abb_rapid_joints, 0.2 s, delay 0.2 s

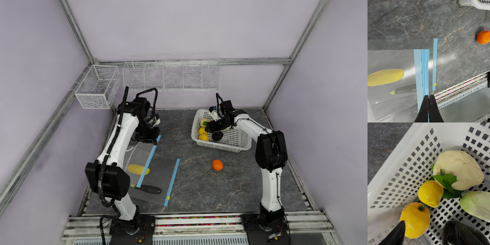R joints 15 125 103 -41 -21 -4, 490 -104 102, 32 47 -82, 46 -84 -29, 67. L joints -10 99 105 -92 16 4, 303 205 238, 2 -29 -96, -26 -93 27, 3. Camera -116 78 886, 64 -2 -77, -2 -100 0
T_ROB_R: MoveAbsJ [15.4,124.7,103.3,-41.4,-21.0,-3.7], vmax, fine, tool0;
T_ROB_R: g_MoveTo 67.2;
T_ROB_L: MoveAbsJ [-9.7,98.6,105.2,-91.6,16.1,4.0], vmax, fine, tool0;
T_ROB_L: g_MoveTo 2.9;

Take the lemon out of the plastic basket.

T_ROB_R: MoveAbsJ [15.2,136.3,116.3,-46.8,-25.8,-5.7], vmax, fine, tool0;
T_ROB_R: g_MoveTo 75.8;
T_ROB_L: g_MoveTo 0.0;
